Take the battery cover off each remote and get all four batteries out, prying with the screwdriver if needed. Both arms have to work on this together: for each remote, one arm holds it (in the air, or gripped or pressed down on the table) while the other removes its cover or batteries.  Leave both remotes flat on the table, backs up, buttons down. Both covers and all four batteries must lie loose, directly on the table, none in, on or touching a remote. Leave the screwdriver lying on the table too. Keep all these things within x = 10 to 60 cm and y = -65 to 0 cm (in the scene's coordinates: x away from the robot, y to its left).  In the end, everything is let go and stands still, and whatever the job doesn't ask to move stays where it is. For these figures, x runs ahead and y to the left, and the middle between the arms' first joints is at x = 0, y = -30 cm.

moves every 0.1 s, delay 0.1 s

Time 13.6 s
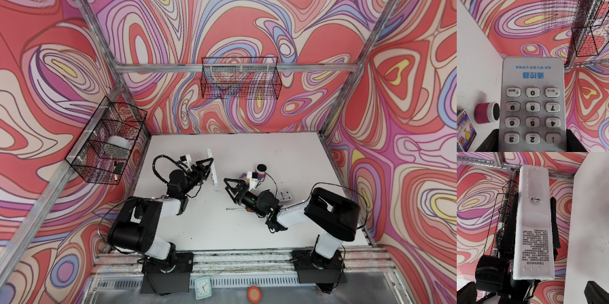C551 R495672354419488557497599517088 L482671379564501577511401492050

R500497500 L502486487505507491490
L502489488504506493490
L502494489503505495490
L502496490503503497490
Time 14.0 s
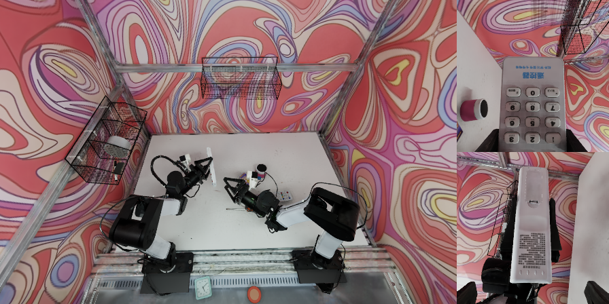C551 R495670354419486557496598518088 L482667378566495575504401490050

L502498491502503498490
L501500492502502499490
L501501492
L501501494
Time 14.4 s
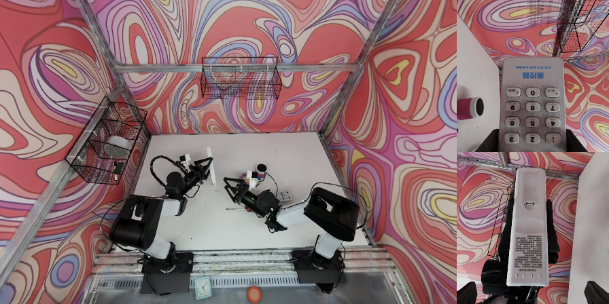C551 R495670354419486557496598518088 L482667376567493574503401489050

L501499496
L500499498
L500499499
hold
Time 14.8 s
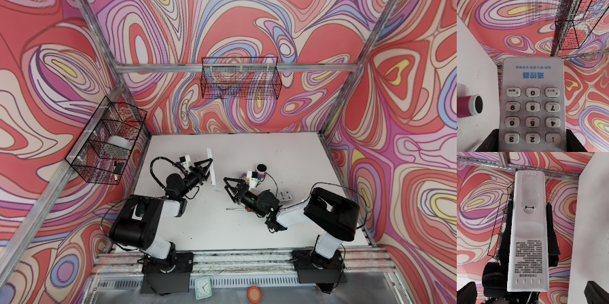C551 R495670354419486557496598518088 L482667375568492573502401487050

hold
hold
R490499504500496499500
R482497507500493498500
R478496507500491498500
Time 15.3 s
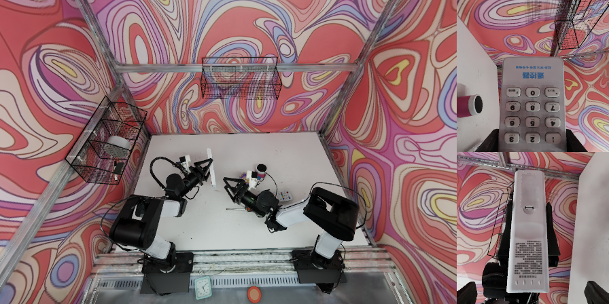C551 R493670355418486555495598518088 L482667375568492573502401487050

R480499505499493497500
R483504503498494497500
R484506501498496496500
R489506500498497497500
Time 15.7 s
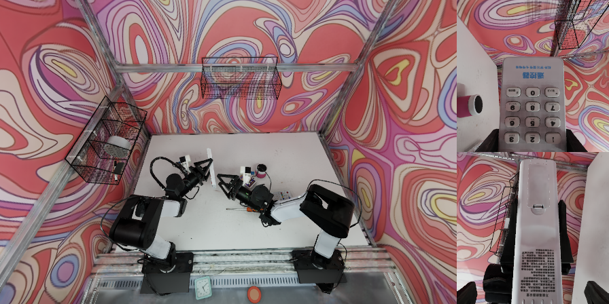C551 R487668357415486551494598518088 L482667375568492573502401487050

R490504499499498498500
R491504500
R490503500
R491502499
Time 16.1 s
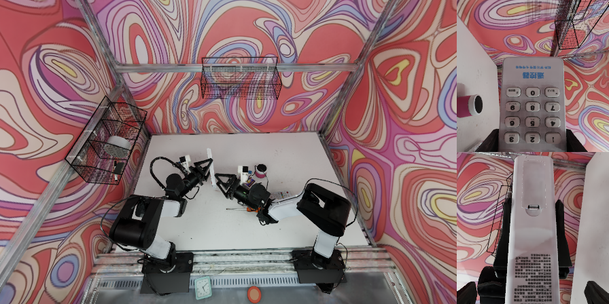C551 R485669357415486551495598518088 L482667375568492573502401487050

R491501498
R492502498
R492503499
R494503499
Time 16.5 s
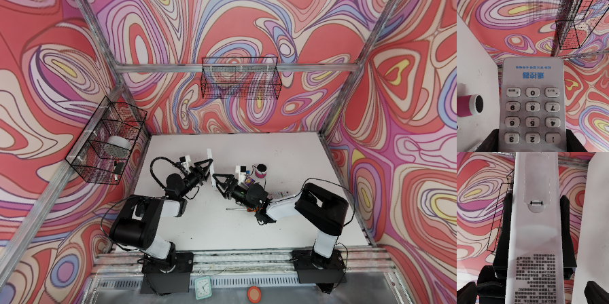C551 R483668357414486549494598518088 L482667375568493573502401488050

R496503500
R497502500499500498460
R498502500499500498460
R498502500499500498460
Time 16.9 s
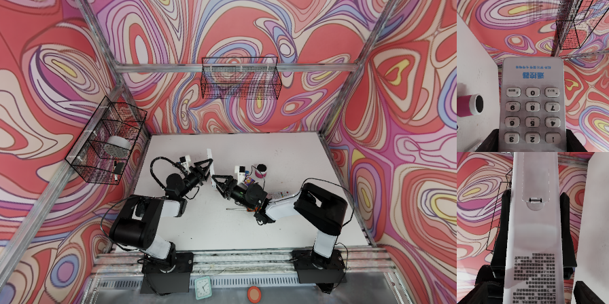C551 R483669357414487549495598517050 L482667375568493573502401488050

R498500499500500499460
R498500499500500499460
R498500500500500499460
hold
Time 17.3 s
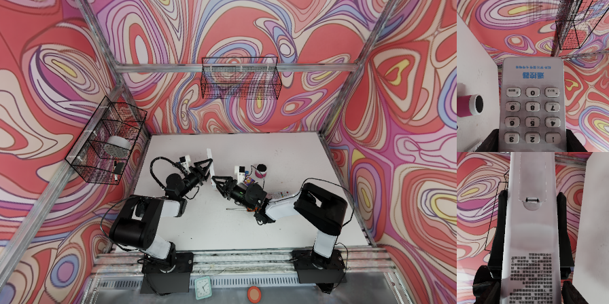C551 R482669357414487549495598517050 L482667375568493573502401488050

hold
hold
hold
hold
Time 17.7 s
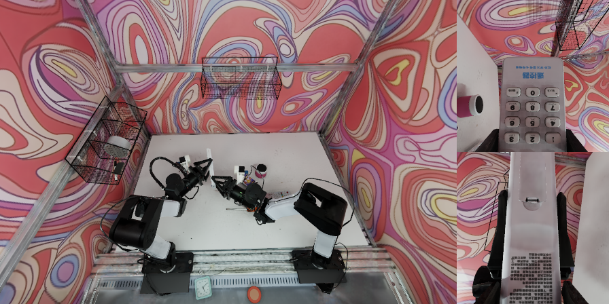C551 R482669357414488549496598517050 L482667375568493573502401488050

L500500500500500500527
L500500500500500500527
L500500500500500500524
R502494500
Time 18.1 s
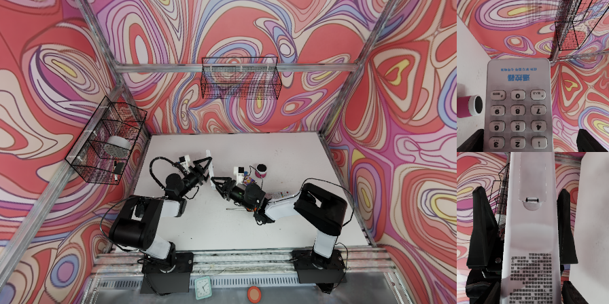C551 R481671356413491549499599515050 L482667375568492573502401488076

R502492501502500503490
R502492501502500503490
R508496506505500498490 L494502497
R513500510508499492490 L487503493
R512507513512498486490 L479504486
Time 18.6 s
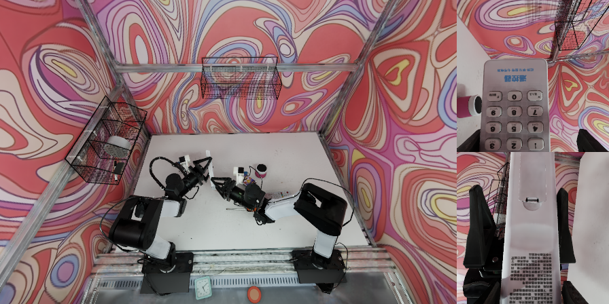C551 R482672357413492549501598518050 L480667375567492574502401488076

R510514513514498480490 L473503481
R505517509515496478490 L479499473502503506500
R500518507516494476490 L486495467502504511500
R499515508516492477490 L495502473503504519500
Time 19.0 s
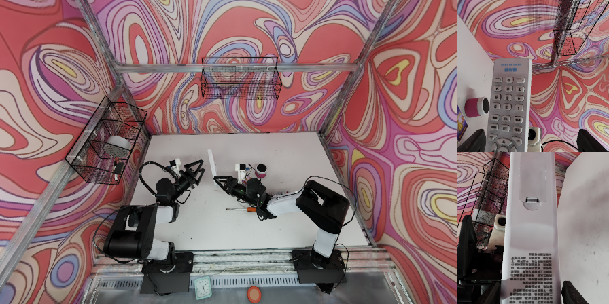C551 R484679361412504547520593530050 L471664368565492576506402483076

R500515509517492477490 L499517485500504524500
R501519509516491476490 L501538499495504527500
R502523507515490475490 L500544505493504528500
R503525506515489475490 L499535506498506529500
